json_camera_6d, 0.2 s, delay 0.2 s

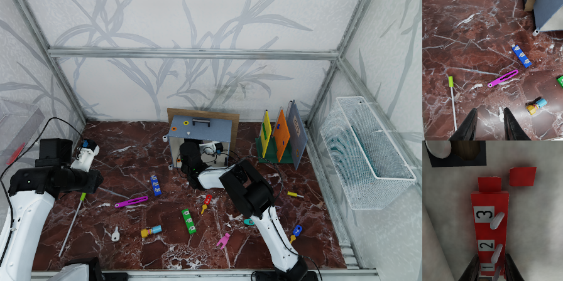R -59 -39 988, 12 -75 65, -3 65 76, 25. L -364 122 760, 7 15 99, 98 15 -9, 31. Camera 902, 2 -65 -76
{"right": {"position": [-0.059, -0.039, 0.988], "rotation": [0.993, 0.109, -0.052, -0.032, 0.650, 0.759], "gripper": 0.025}, "left": {"position": [-0.364, 0.122, 0.760], "rotation": [0.159, -0.977, 0.139, 0.985, 0.147, -0.094], "gripper": 0.031}}

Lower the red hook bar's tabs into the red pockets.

{"right": {"position": [-0.059, -0.037, 0.992], "rotation": [0.993, 0.103, -0.061, -0.022, 0.658, 0.752], "gripper": 0.000}, "left": {"position": [-0.364, 0.122, 0.760], "rotation": [0.160, -0.977, 0.139, 0.985, 0.147, -0.095], "gripper": 0.031}}
